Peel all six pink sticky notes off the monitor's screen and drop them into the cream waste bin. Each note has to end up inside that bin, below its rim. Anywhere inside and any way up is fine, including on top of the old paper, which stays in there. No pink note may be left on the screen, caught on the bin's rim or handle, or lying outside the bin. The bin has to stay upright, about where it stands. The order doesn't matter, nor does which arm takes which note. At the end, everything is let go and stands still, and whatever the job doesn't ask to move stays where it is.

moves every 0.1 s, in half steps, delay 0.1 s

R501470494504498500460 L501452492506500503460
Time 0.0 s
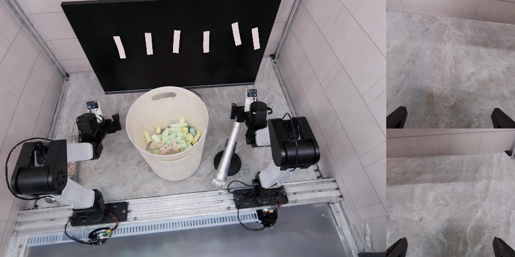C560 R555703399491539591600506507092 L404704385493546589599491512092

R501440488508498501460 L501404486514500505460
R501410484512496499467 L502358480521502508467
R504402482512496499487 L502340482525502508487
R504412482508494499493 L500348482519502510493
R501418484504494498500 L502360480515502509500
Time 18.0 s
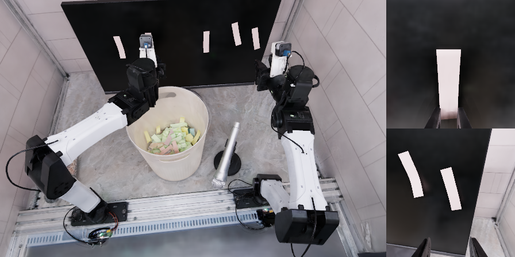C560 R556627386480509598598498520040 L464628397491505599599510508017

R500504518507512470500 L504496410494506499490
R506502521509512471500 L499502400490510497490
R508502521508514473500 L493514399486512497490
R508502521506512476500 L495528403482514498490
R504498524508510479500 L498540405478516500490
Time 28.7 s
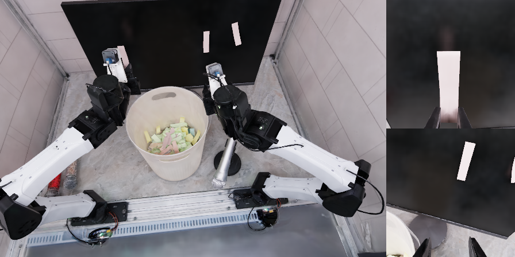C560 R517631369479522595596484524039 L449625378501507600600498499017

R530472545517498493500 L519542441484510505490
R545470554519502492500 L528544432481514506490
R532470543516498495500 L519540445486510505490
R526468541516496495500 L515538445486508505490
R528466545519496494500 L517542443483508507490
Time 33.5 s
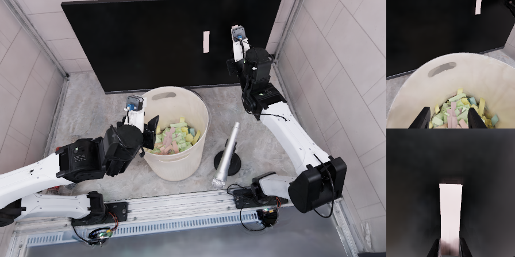C560 R537624399491507599595472511016 L467635341527531591596501471040

R467492417493494505490 L463478513506492501500
R457508424489492507490 L465482511506492503500
R452526433483494509490 L469484509506492503500
R451534437481494508490 L471486509506492503500
R453530438481496508490 L469486511506492503500
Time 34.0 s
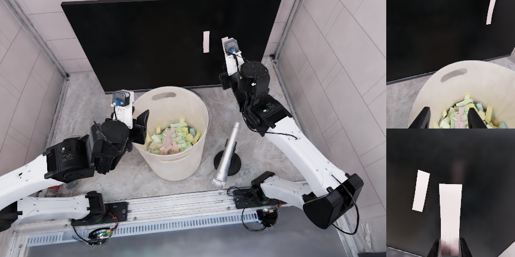C560 R525624384480511597594474522016 L461631342524528593597500475040

R457524438483496511490 L469486513506492503500
R460520436483498513490 L469486511506492503500
R460516436485498513490 L473486512506492503500
R461512438485498513490 L475486510506494503500
R463504438487498515490 L475486512506494501500
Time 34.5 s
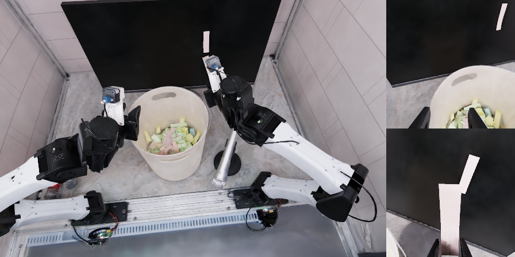C560 R511631371470521593591479535016 L455629344519525595598501480040

R461500440486500517490 L473486510506494501500
R459498440486500517490 L475484510506494501500
R457500442487500515490 L477484510506494501500
R459502444487500515490 L477484510506494501500
R464500449487500515490 L477484510506496501500
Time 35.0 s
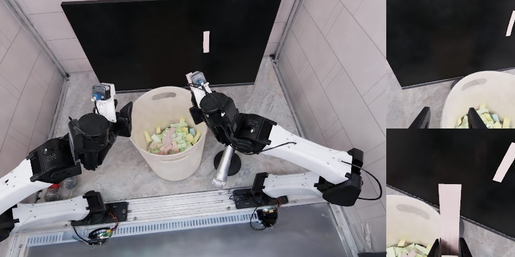C560 R499634357461528588589486544016 L450626345515522596599502484040

R479494464491504513490 L485488509
R485490471493504513490 L487490507504498500500
R488488475493504513490 L493492507
R484486474493502513490 L493494507502498500500
R486486479495504512490 L491492505
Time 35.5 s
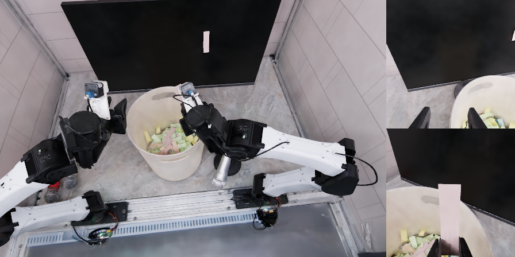C560 R492637350457532584587492548017 L446625346513521597599502486040

R490486481497504512490 L493492505
R495486486497504510490 L494492503504498500500
R497484488497504510490 L494490503
R497484488497504510490 L496492504
R493482485497504510490 L493492505
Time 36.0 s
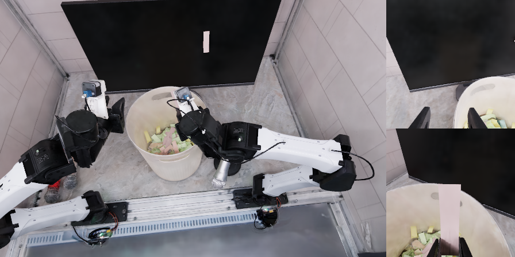C560 R490638347455533583587495549017 L445624347513520597599502486040

R495482488497504508490 L495492506
R499480494499504508490 L497494506
R504480498501506508490 L500494504
R506480499501506506490 L500494504
R506480499501504506490 L500494502
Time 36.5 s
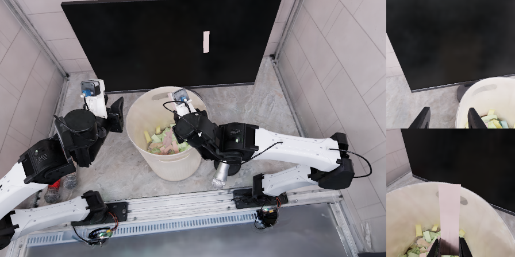C560 R488638346454534582586496550017 L444624347512520597599502487040

R506480499501504506490 L500494502
R506480499501504506490 L500494502
R506482499501504506490 L500496502
R506488501500504504490
R504494500
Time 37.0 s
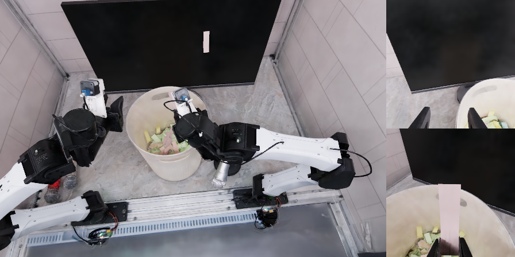C560 R488636345455533583587498549017 L444623347512519597599502487040

R504498500
hold
hold
hold
hold
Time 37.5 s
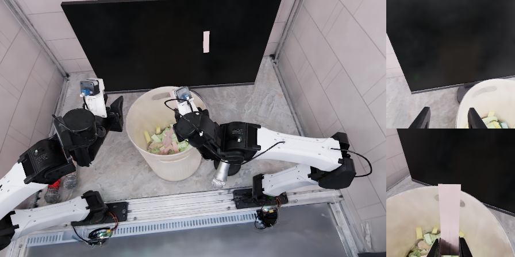C560 R489635345455533583588498548017 L444623347512519597599502487040

R498502500500498500523
R498502500500498500523
R498502500500498500518
hold
hold
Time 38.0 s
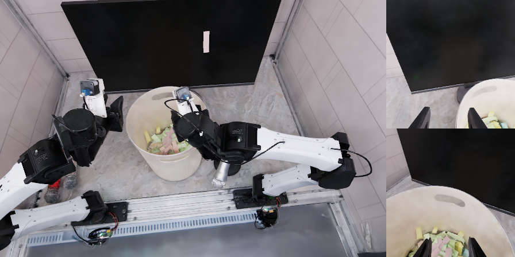C560 R489635345455533583588498548039 L444623347512519597599502487040

hold
R514498525504506502500
R529494553508514503500
R542488574512520503500
R543482580516522503500
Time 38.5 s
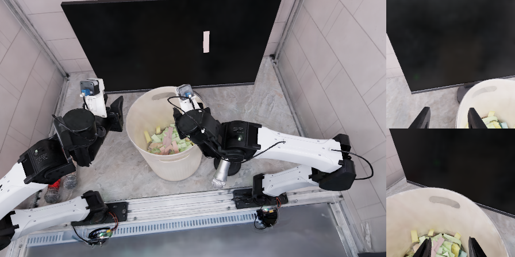C560 R492636350459531586590498544039 L444623347512519597599502487040

R539480578516520505500
R537480578516518505500
R537478578518518506500
R537476578518518506500
R537474578518516506500
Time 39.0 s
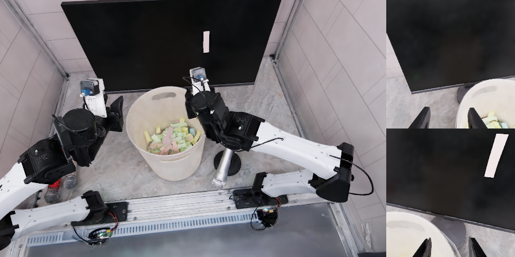C560 R502634366474523594596496527039 L444623347512519597599502487040

R535474579518516506500
R529480583516516503500
R525486583516516501500
R517490584512512501500
R511488577512508501500
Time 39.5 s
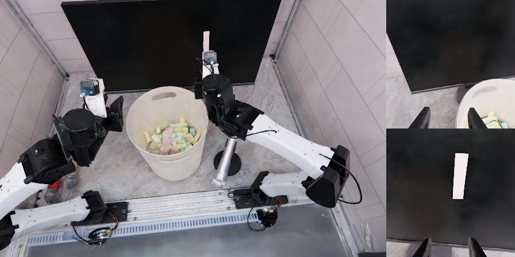C560 R512631384490514599599497511039 L444623347512519597599502487040

R504486567510504503500
R498480546510500503500
R493474537510498505500
R491470535508496505500
R493472536508498505500
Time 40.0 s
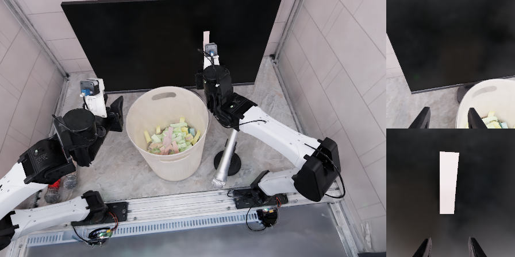C560 R513633393493512599600496508039 L444623347512519597599502487040

R493478534506498505500
R493482530506498503500
R494482528
R494482526
R496480526
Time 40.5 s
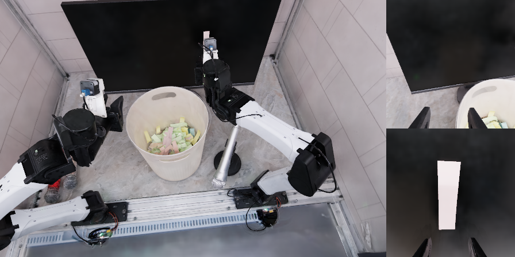C560 R512632398492511599600496508039 L444623347512519597599502487040

R496480524
R496480518
R497482512
R497484510
R497484510
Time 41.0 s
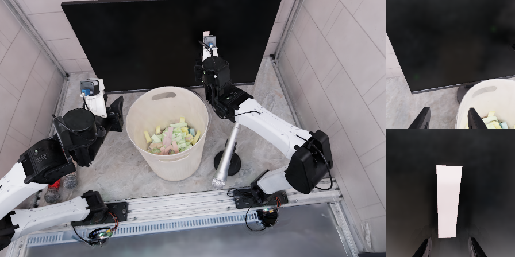C560 R512632400492511599600496509039 L444623347512519597599502487040

R497484510
R497486508
R500490504
R500496502
hold
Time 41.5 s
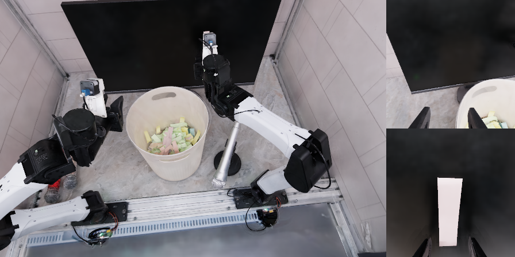C560 R512630401491509599600497509039 L444623347512519597599502487040

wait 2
R498500502500500504500
R495500506
R496500504
hold
R500500500499500506469
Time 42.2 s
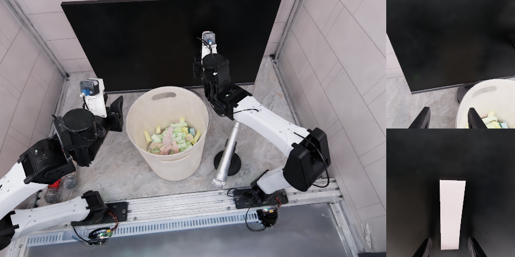C560 R511630402491509599600497509039 L444623347512519597599502487040

R500500500499500506469
R500500500499500506484
R500500500500500504493
R500500500500500502493
R500500500500500502493
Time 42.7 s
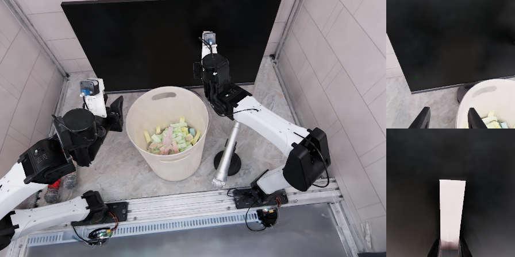C560 R511630402491509599600499509016 L444623347512519597599502487040

R502496478
R504492454
R502492432498498500490
R502496414496496498490
R492510409493492493490
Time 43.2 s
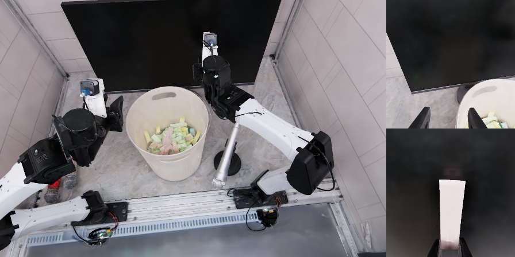C560 R510625395488507599599502512016 L444623347512519597599502487040

R484532410487490489490
R477546418483488486490
R475552417479486484490
R475552417479486484490
R479550418481486484490
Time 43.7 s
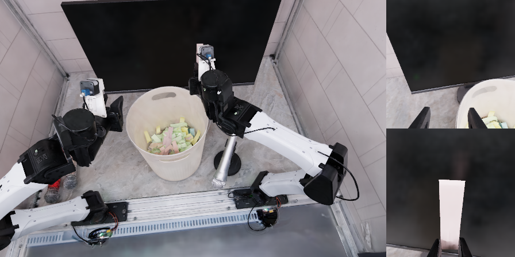C560 R503626378476512596597503524016 L444623347512519597599502487040

R479546418483486484490
R481546416483486482490
R481544418483488482490
R483540418485488483490
R485532420487488485490
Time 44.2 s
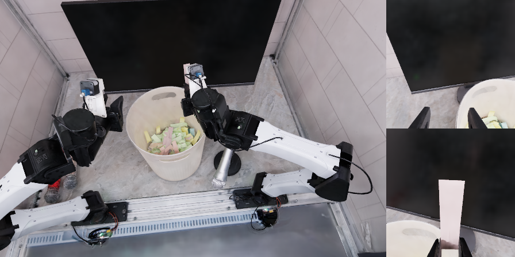C560 R495631361463521590593501538016 L444623347512519597599502487040

R488524427489490489490
R500518450493494491490
R506516458493498491490
R505516462495498490490
R502512460495496490490
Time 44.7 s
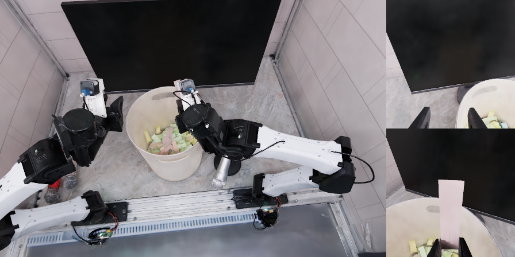C560 R490633351456527586589501545016 L444623347512519597599502487040

R503514466497496490490
R504516474497498490490
R506518478499500488490
R504514480499500490490
R504514482499500490490
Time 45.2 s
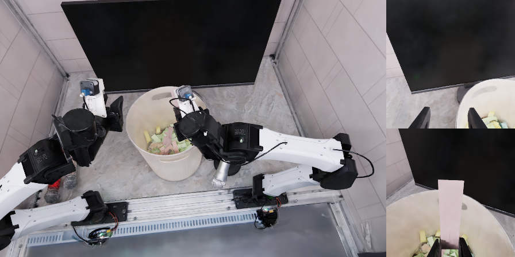C560 R488634345453530583587502549016 L444623347512519597599502487040

R504512482501500490490
R505512484501500490490
R509510489501502490490
R511508493503502490490
R512508495503502490490
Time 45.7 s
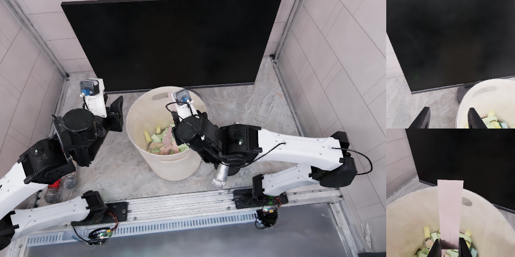C560 R487634342451532581586503551016 L444623347512519597599502487040

R512508497503502490490
R512508497503502490490
R512508497503502492490
R510506497503502492490
R508504499503502494490
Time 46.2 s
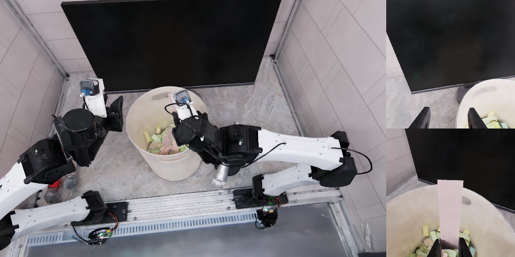C560 R488635342452532582586501550016 L444623347512519597599502487040

R506502501
hold
hold
hold
hold
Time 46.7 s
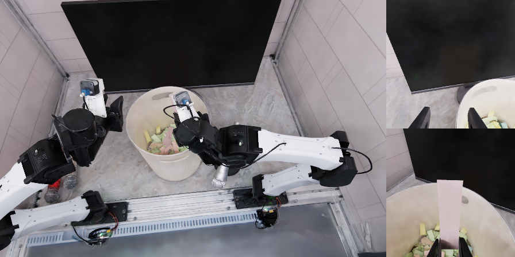C560 R488636342454533582587498550017 L444623347512519597599502487040

R500500500500500500524
R500500500500500502523
R500500500500500502517
hold
hold
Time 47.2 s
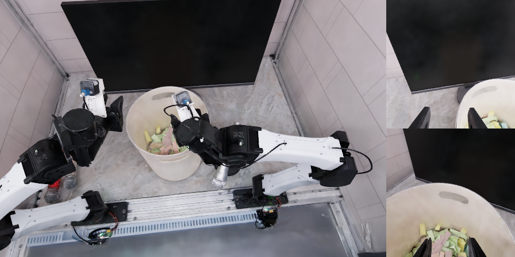C560 R489635342454532582587499550038 L444623347512519597599502487040

hold
R532470503
R568436506
R600406509
R614392510
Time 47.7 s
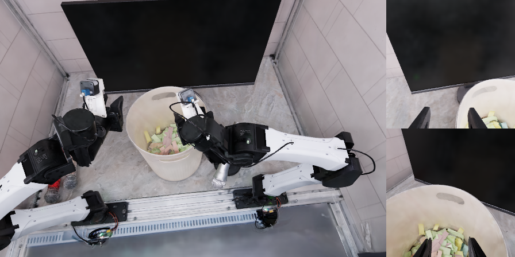C560 R496627342453530583587501549038 L444623347512519597599502487040

R580438507499498494500
R534492501497494484500
R500528498496492480500
R484536499496494480500
R488526499497496486500
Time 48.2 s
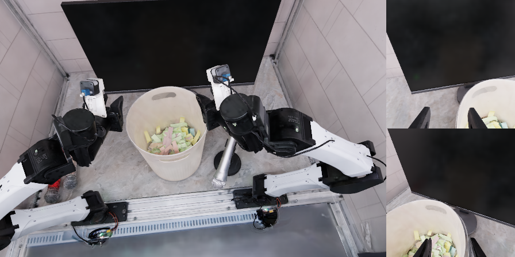C560 R507616343453528583587504548038 L444623347512519597599502487040

R492520499497496490500
R494514499497496492500
R496510500
R498506500
hold
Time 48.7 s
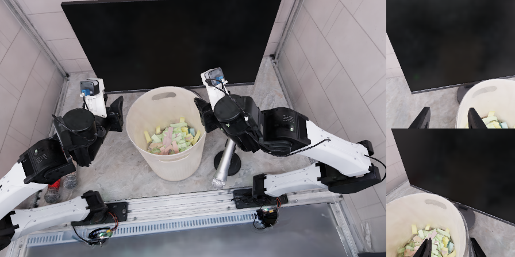C560 R506619343453532582586499550038 L444623347512519597599502487040

hold
hold
hold
hold
hold
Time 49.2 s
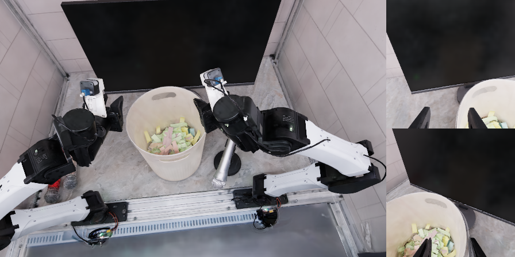C560 R506619343453533582586499551038 L444623347512519597599502487040

hold
hold
hold
hold
hold
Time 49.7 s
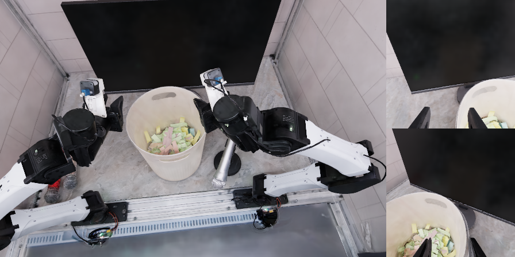C560 R506619343453533582586499551038 L444623347512519597599502487040

hold
hold
hold
hold
hold
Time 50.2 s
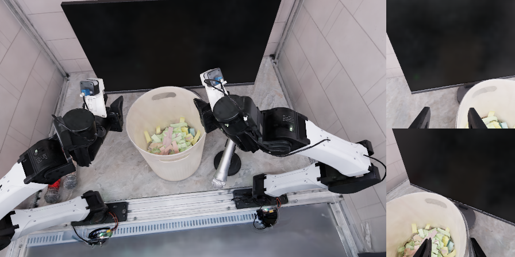C560 R506619343453533582586499551038 L444623347512519597599502487040

done
